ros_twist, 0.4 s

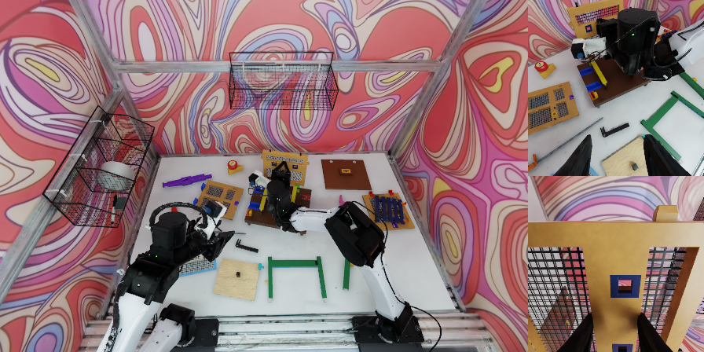R 507 -18 183, 97 -23 -1, 2 2 100, 40. L 216 172 263, 66 -56 -50, -65 -76 1, 45. Camera -119 63 905, 63 -1 -77, -2 -100 -1

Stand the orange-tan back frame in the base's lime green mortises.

right_twist: {linear: {x: -0.004, y: 0.001, z: -0.018}, angular: {x: 0.00, y: 0.01, z: -0.01}}
right_gripper: {position: 0.000}
left_twist: {linear: {x: 0.000, y: 0.000, z: 0.000}, angular: {x: 0.00, y: 0.00, z: 0.00}}
left_gripper: {position: 0.045}
